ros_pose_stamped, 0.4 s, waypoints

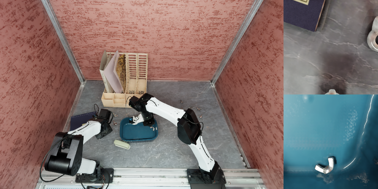R 288 0 87, 6 -19 -98, 99 13 4, 32. L 248 301 21, 25 18 -95, 57 -82 0, 22. Camera -135 51 896, 63 0 -78, 1 -100 0
right_pose: {position: {x: 0.2876, y: -0.0004, z: 0.0872}, orientation: {x: 0.659, y: 0.745, z: -0.051, w: 0.087}}
right_gripper: {position: 0.0317}
left_pose: {position: {x: 0.2475, y: 0.3008, z: 0.0210}, orientation: {x: -0.943, y: -0.295, z: -0.149, w: 0.049}}
left_gripper: {position: 0.0215}

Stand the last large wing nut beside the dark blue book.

right_pose: {position: {x: 0.2857, y: -0.0017, z: 0.0902}, orientation: {x: 0.657, y: 0.748, z: -0.051, w: 0.084}}
right_gripper: {position: 0.0322}
left_pose: {position: {x: 0.2484, y: 0.3018, z: 0.0230}, orientation: {x: -0.941, y: -0.297, z: -0.154, w: 0.052}}
left_gripper: {position: 0.0180}
